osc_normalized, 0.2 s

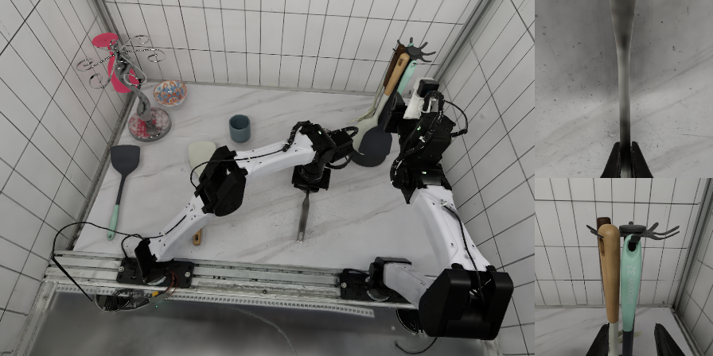R 384 -310 334, 100 -5 0, -5 -100 3, 35. L 262 -109 60, 4 -4 -100, -16 -99 4, 8. Camera -190 8 867, 51 1 -86, 6 -100 3

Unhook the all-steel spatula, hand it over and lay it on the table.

[0.000, 0.000, 0.000, 0.000, 0.000, 0.000, 0.24, 0.000, 0.002, 0.001, 0.001, -0.005, 0.000, 1.00]
